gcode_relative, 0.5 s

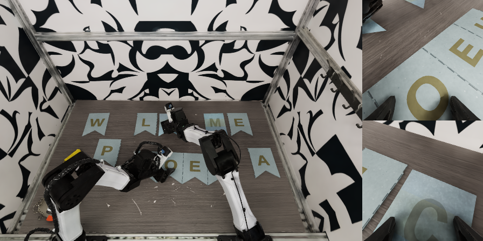R 578 -12 16, 70 36 -61, 45 -89 -1, 77. L 326 -7 16, 53 -61 -59, -75 -66 0, 76. Camera -115 -61 882, 63 -1 -78, 0 -100 1

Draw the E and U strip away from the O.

T1 G91 G1 X-11.4 Y-0.5 Z52.0 A0.3 B-1.5 C1.1 S77.3
T2 G91 G1 X47.7 Y24.8 Z4.4 A-1.2 B-0.2 C2.0 S76.5
